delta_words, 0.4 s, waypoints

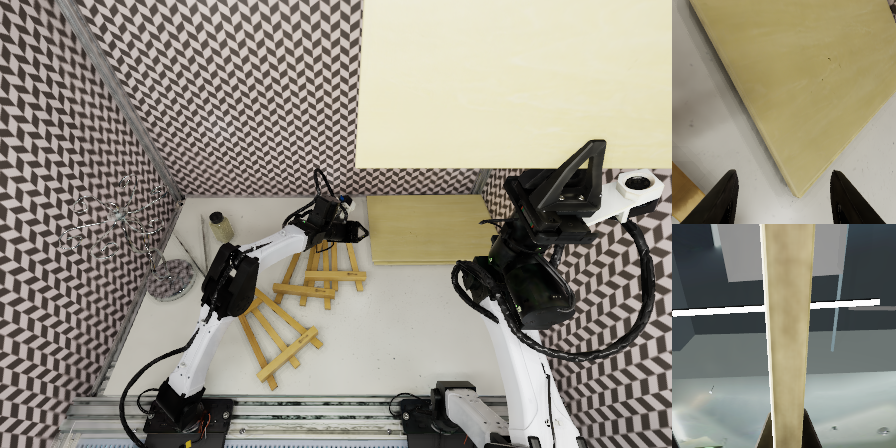R 246 192 250, 1 -100 5, 0 5 100, 9. L 65 788 603, 72 59 37, 69 -57 -45, 48. Camera 881, -1 78 63, 100 1 0

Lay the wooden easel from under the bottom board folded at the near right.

R right 0 tipaway 0 close 9 L left 53 down 13 near 73 tipaway 13 cw 29 tipleft 23 open 10
